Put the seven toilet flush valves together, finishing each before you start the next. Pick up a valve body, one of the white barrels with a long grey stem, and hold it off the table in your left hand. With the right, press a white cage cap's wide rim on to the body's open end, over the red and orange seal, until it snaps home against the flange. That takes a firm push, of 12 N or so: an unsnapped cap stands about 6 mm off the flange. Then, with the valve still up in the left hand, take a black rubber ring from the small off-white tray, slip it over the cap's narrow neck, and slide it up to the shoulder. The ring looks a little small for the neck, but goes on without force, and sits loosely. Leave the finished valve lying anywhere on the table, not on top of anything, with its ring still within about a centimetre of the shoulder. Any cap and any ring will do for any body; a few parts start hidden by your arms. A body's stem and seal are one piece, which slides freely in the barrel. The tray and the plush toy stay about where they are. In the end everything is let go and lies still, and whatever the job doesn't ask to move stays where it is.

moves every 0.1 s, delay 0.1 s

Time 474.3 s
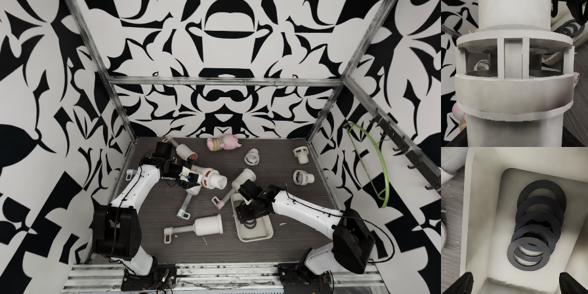C549 R541710329489599512594506533080 L489678360583553516477560423071

R516516488495502491500
R517514488495501491500
R517514488495500491500
R517514488495500491500
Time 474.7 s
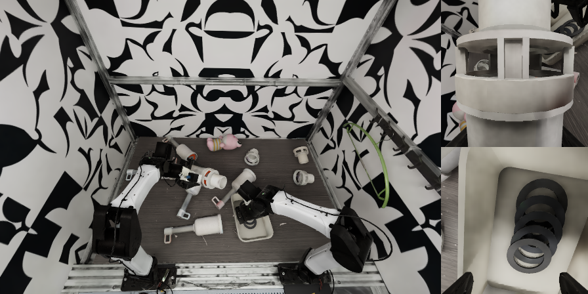C549 R541711329490599512595506531080 L489678360583553516477560423071

R517514488495500491500
R516512488495500492500
R512507491497500494500
R507502494498500496500
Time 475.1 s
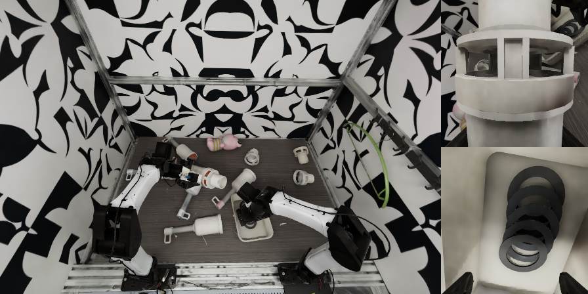C549 R544714328495599509595502531080 L489678360583553517477560423071

R503500497
hold
hold
hold
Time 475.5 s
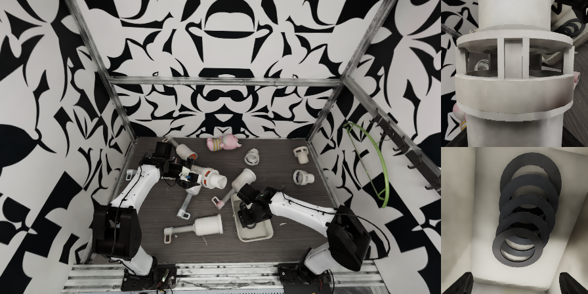C549 R546714326498600507595499531080 L489678360583553517477560423071

R498499501
R498499501
R498499501
R498499501
R498499501
R498499501
R499499502
R500506502500505501500
R501512502500510501500
R501512502500509501500
R503516500500507500500
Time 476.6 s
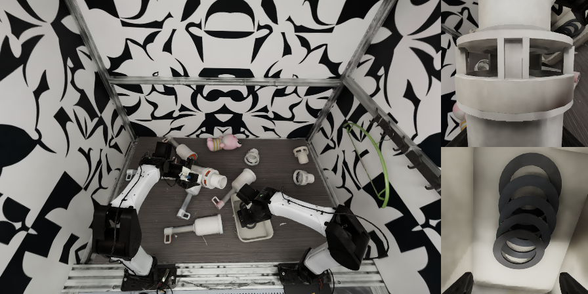C549 R545715326498600507596500527080 L489678360583553517477560423071

R503516500501504500500
R503516500
R502515501
R501513501
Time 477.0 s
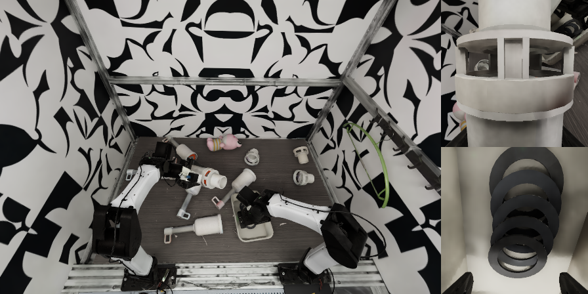C549 R546719326499600507597499523080 L489678360583553517477560423071

R501513501
R502513500
R502512500
R503509500
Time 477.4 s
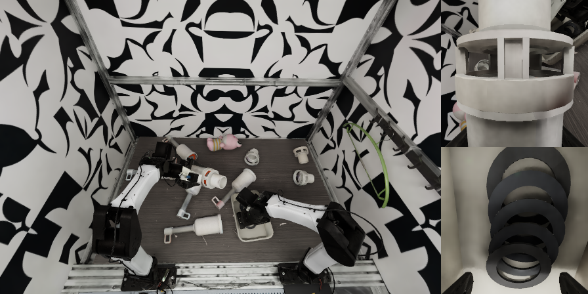C549 R546722326498600508597500523080 L489678360583553517477560423071

R503506500
R503505500
R503504499
R504505499
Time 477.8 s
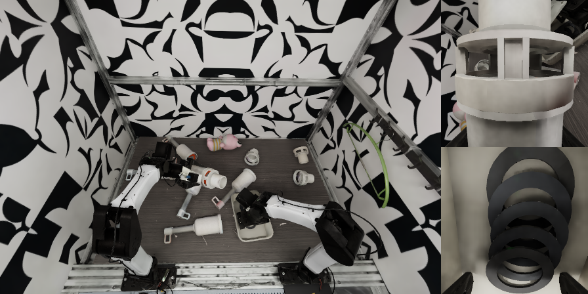C549 R545723327498600508597500523080 L489678360583553517477560423071

R504505499
R504504499
R502502500
hold
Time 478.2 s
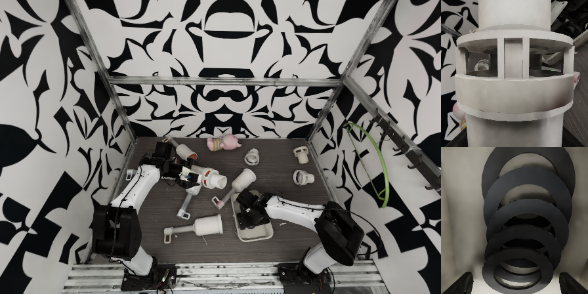C549 R546724326499600508597500523080 L489678360583553517477560423071

hold
hold
hold
R500500499499500500477
R500500499499500500477
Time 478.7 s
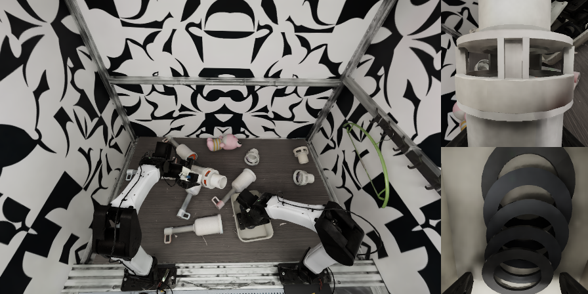C549 R546724326498600508597500523075 L489678360583553517477560423071

R500500499499500500487
R500500499499500500494
R500500499499500500494
R500500499499500500494
R500482499500500500504
R500463499
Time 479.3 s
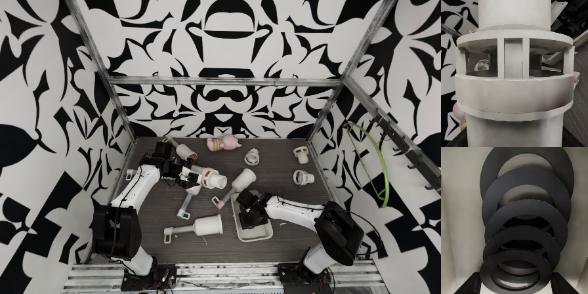C549 R546724326499600508597499523064 L489678360583553517477560423071

R496446502505494504500
R493434504511489509500
R491431504514484511500
R490433503515481510500
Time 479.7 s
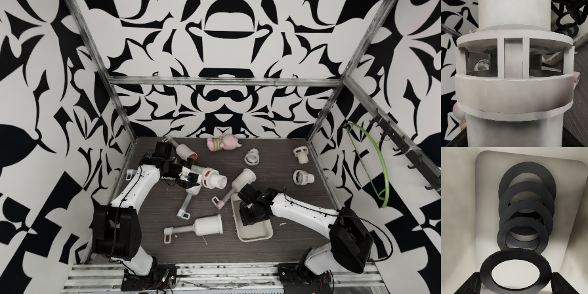C549 R545711327494599513596502527064 L489678360583553517477560423071

R485437504516479510500
R483438505517479510500
R481437506517479511500
R478435508518479512500
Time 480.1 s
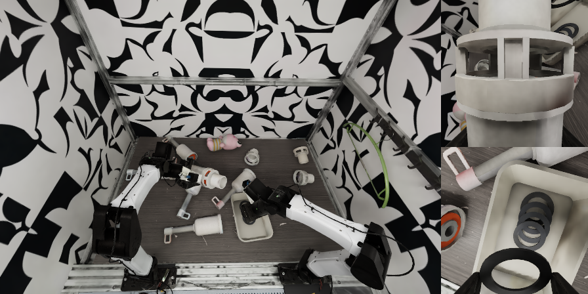C549 R541694329481595524590506544064 L489678360583553517477560423071

R475435509518478512500
R473435508518478513500
R470436509519477513500
R467436509519477514500
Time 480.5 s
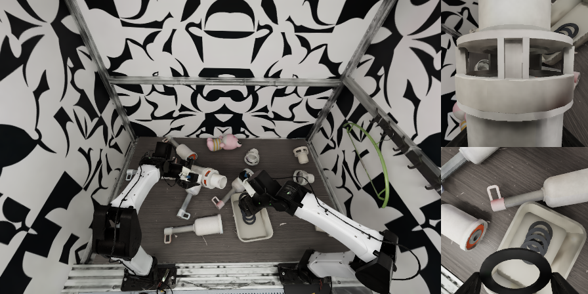C549 R535678333468589534580506560064 L489678360583553517477560423071

R460439513520477516500
R453442518520477517500
R457459518516481514500
R465473515512486511500
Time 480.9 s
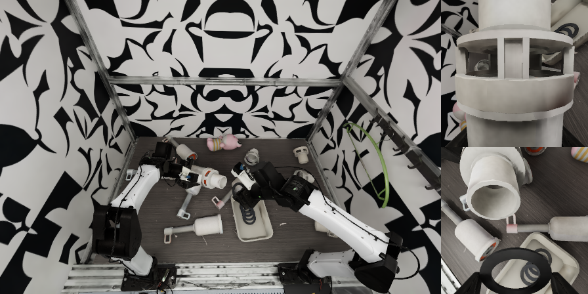C549 R526665337453579538566503575064 L489678360583553517477560423071

R474480510510491509500
R479480508509493509500
R481480508508494509500
R481483508507495508500
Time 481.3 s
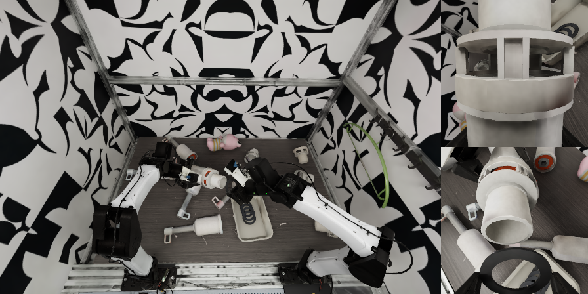C549 R520664339447576538560501580064 L489678360583553517477560423071

R481485508506495508500
R483485507506496507500
R486483505506496507500
R488482504505497507500
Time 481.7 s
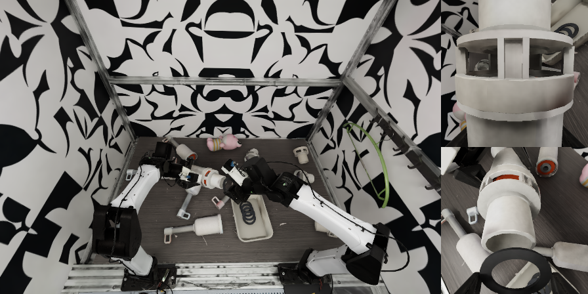C549 R518665341446575538559501581064 L489678360583553517477560423071

R490482503505497507500
R490482502505497507500
R490482502505497507500
R492483502504497506500
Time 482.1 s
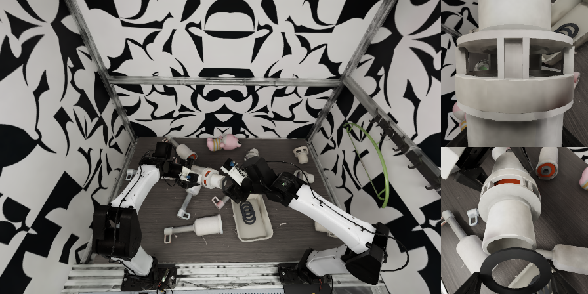C549 R517664341444573539558501582064 L489678360583553517477560423071

R494486501503498505500
R497489500502499503500
R499492500
R500495500
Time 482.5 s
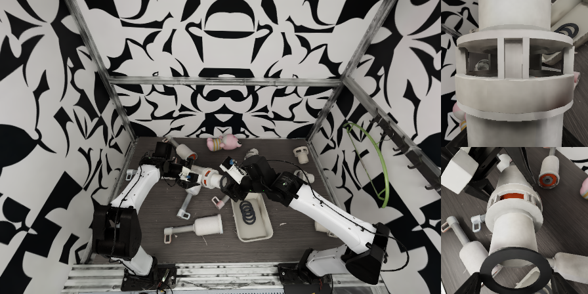C549 R515661342441570539556501583064 L489678360583553517477560423071

R501497499
R501499499
hold
hold
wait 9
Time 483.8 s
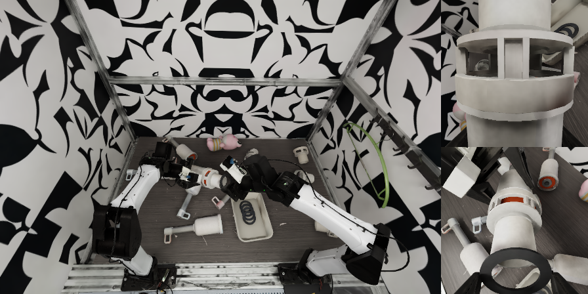C549 R515660342440569540556501583064 L489678360583553517477560423071

R501501500500500500490 L504498499
L507497498
L510496497
L510495496
R500502500 L510495495
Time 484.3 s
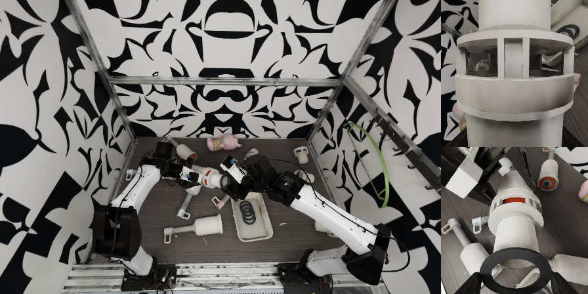C549 R515660342440569540556501583064 L490677360584552516478559423071

R500502500 L508496495
R501505500498501500490 L505499496
R501508500496502501490 L503502497
R501511499493503504490 L501504498
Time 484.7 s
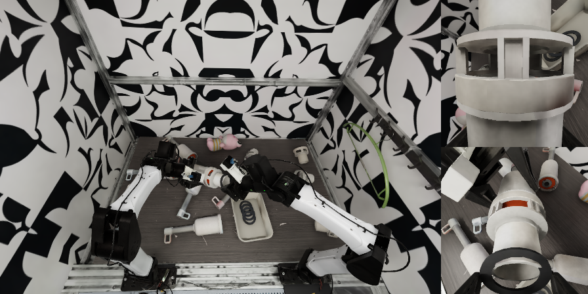C549 R515660342440569540556501583064 L493675359584551516478561423071

R501514499489505506490 L501505498
R499514499487506510490 L501505498
R499515499486507512490 L501505498
R497513500490508516490 L501503498
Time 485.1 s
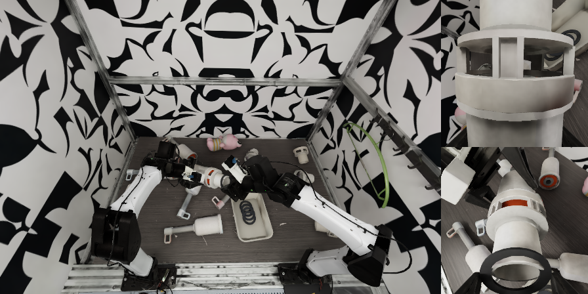C549 R515661342437568538559509580064 L493675359584552517478560423071

R495509501494509519490
R493505502497510521490 L501497500
R492502504499510522490 L500496500
R489502507502509520490 L501496501
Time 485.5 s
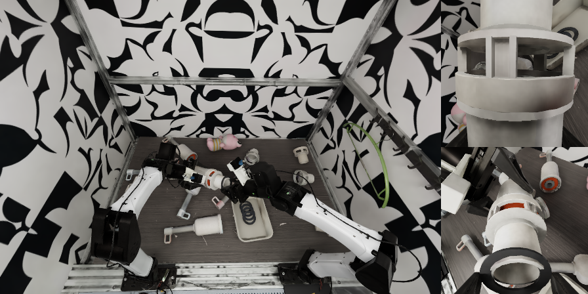C549 R515663341430558542563522574064 L493677358583554517477559423071

R488502509504509518490 L501497500
R484503511503506513490 L502497499
R482503511502503509490 L502497498
R483503508500501506490 L504497496499502498490
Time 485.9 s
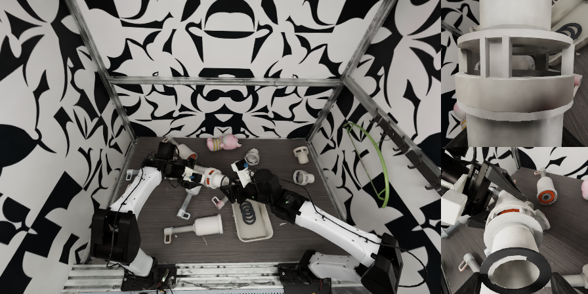C549 R514663344427546550566529569064 L491677359582554519478560423071

R482505507500499504490 L505498495499503498490
R481506506500498504490 L507498494499503498490
R479507506500498503490 L507498493499504498490
R479506506500497503490 L508497493499504498490
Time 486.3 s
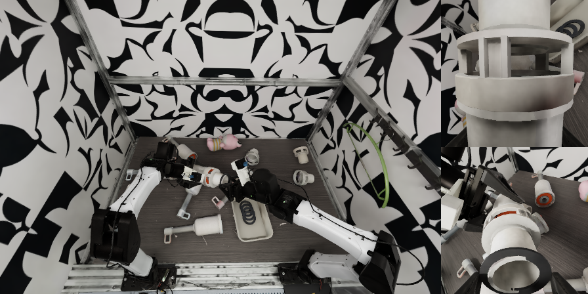C549 R514664345428545552568530567064 L490677360581555521479560423071

R478505505500497504490 L509496492499505497490
R477505505500496504490 L510495491499506496490
R481504506500498503490 L504497495499503498490
R487502506 L497499500
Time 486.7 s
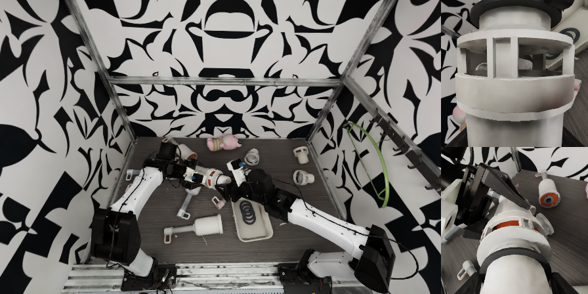C549 R509666346426544550565531569064 L494676358583553516477560423071

R491502505 L494501504
R493501505 L495501505
R493501505 L496501504
R493502505 L497501504
